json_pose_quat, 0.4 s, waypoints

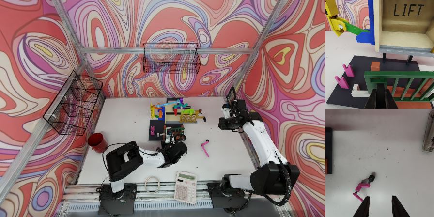R 310 -312 200, 42 5 -91, 0 -100 -5, 29. L 297 18 124, 96 9 -25, 10 -100 2, 10. Camera -123 65 890, 64 -2 -77, -2 -100 1
{"right": {"position": [0.310, -0.312, 0.200], "rotation": [0.025, -0.977, 0.004, -0.213], "gripper": 0.029}, "left": {"position": [0.297, 0.018, 0.124], "rotation": [0.023, -0.790, -0.044, -0.611], "gripper": 0.010}}

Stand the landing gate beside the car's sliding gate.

{"right": {"position": [0.309, -0.312, 0.200], "rotation": [0.025, -0.977, 0.004, -0.212]}, "left": {"position": [0.313, 0.012, 0.115], "rotation": [0.025, -0.790, -0.031, -0.611], "gripper": 0.000}}
